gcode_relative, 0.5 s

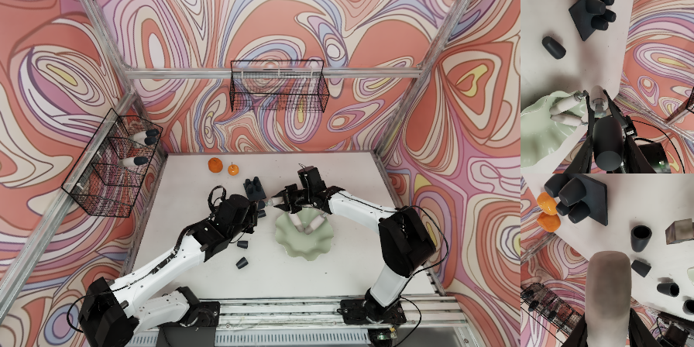R 358 3 143, 27 75 -60, -77 -21 -60, 33. L 285 81 219, 73 -42 -54, 61 2 79, 30. Camera -119 65 896, 63 0 -78, -1 -100 -1

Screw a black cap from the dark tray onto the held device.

T1 G91 G1 X0.1 Y0.7 Z0.0 A0.0 B0.1 C-0.1 S0.0
T2 G91 G1 X0.3 Y-1.0 Z0.9 A-0.5 B0.1 C0.1 S0.0
